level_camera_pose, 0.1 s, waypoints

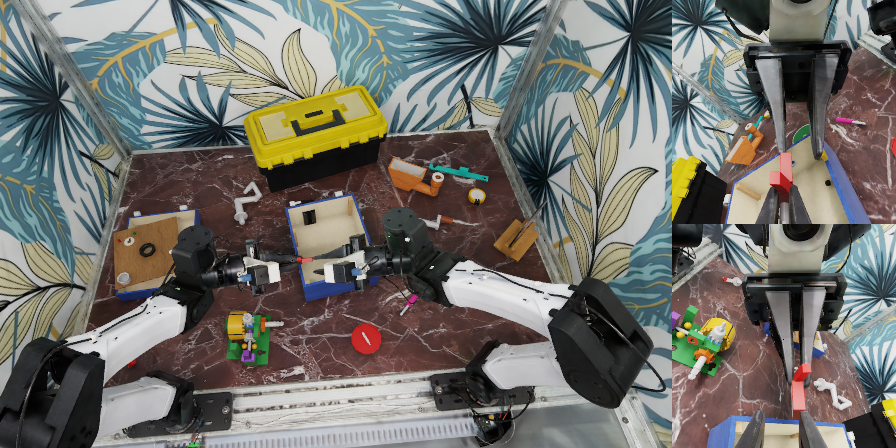R -40 681 353, -96 27 7, -10 -59 80, 25. L -90 680 361, 96 13 23, 11 60 -79, 9. Camera 882, -1 84 55, 100 1 0
R490670338404527507490441580025 L477670340596513523511560421009

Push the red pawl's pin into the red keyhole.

R487669340403525509492440579024 L477670340597512522511560421000
